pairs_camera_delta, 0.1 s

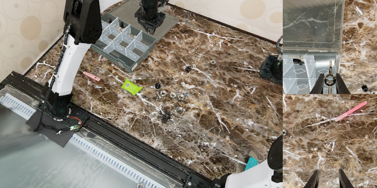R 428 -61 646, 20 9 98, 88 42 -22, 31. L 37 -265 799, 6 38 93, 82 51 -26, 19. Camera 696, 0 -45 -89

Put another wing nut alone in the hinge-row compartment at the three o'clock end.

R: position x=+0 y=+0 z=+0 rotation rx=+0.0 ry=-0.1 rz=+0.0 grip=-1 | L: position x=-25 y=+5 z=+0 rotation rx=-4.0 ry=-1.5 rz=+1.9 grip=-13
